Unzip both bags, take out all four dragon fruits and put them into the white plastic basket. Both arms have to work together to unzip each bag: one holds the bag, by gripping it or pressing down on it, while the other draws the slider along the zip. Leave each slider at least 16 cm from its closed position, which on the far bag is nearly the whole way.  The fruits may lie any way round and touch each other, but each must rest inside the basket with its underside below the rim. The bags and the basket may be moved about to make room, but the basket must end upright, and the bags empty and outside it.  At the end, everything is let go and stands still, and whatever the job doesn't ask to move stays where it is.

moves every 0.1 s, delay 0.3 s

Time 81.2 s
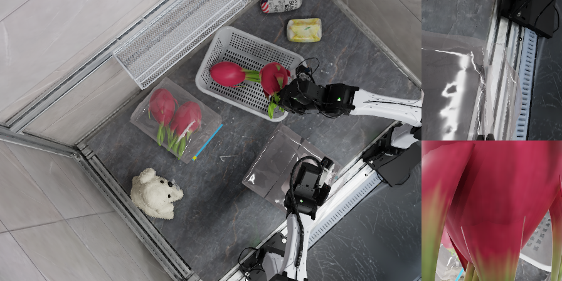C582 R557795322444580521575560472018 L601811253563576517570455444002

R495526504489503502500 L528502547513499508500
R496524502491502500500 L522501536511499506500
R495526500492501500500 L519500537511498506500
R496529499492501501500 L520499539512499507500
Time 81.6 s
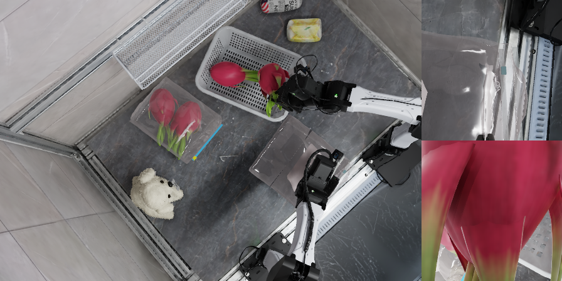C582 R556798324442580517573560466018 L608814261557580521571466439002

R497532501491502501500 L526498544512500508500
R497529501492502500500 L522498536511500506500
R496526500493501500500 L517499531510500506500
R496523499494501501500 L513500527510500506500
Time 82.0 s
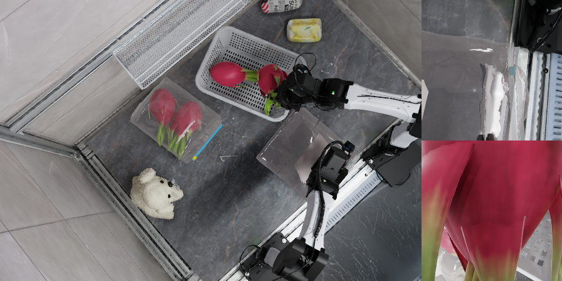C582 R555802326441579514571559462018 L615816270551582526572475436002

R497523498494501500500 L514501527509501505500
R498523499494501500500 L513501523508501505500
R498522498495500500500 L511500521508501504500
R498521498495500499500 L510498519507500503500
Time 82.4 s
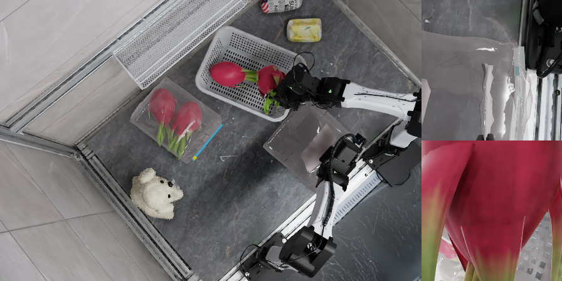C582 R555806327440579512569558458018 L620817277547583530572483433002

R498520497495500499500 L509499517507500503500
R498520497495500499500 L509499517506500502500
R499519498496501499500 L510499516506500502500
R500520498496501499500 L510499516506500502500
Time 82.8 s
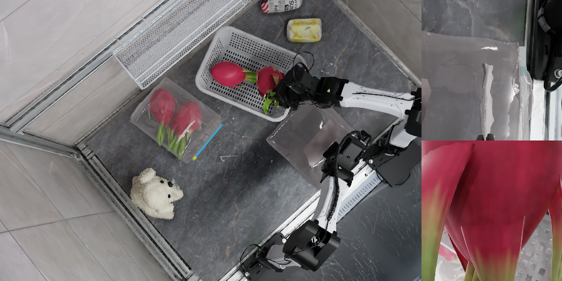C582 R555808328440579510569558456018 L623818281544584532572488431002

R500519497496501498500 L508499514506500502500
R500518497496500498500 L506499511505500501500
R500517497496500498500 L504498510504500501500
R500516497496500498500 L504499509504499501500
